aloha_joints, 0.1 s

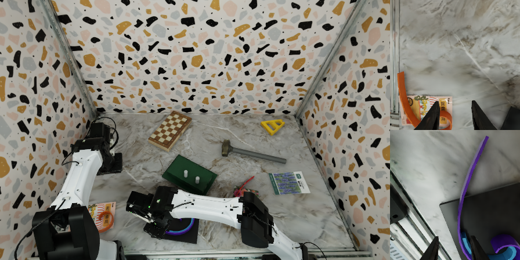R joints 76 133 120 -69 -1 11, 113 167 69, 2 13 -99, 90 -42 -4, 39. L joints 8 82 69 -59 -2 -1, 302 355 149, 29 8 -95, 16 -99 -3, 38. Camera -125 75 882, 65 -4 -76, -1 -100 4
[0.136, 1.430, 1.196, -1.037, -0.042, -0.012, 0.40, 1.329, 2.325, 2.088, -1.198, -0.019, 0.199, 0.41]

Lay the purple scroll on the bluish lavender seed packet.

[0.140, 1.420, 1.240, -1.095, -0.005, -0.010, 0.40, 1.337, 2.320, 2.068, -1.173, 0.025, 0.219, 0.40]
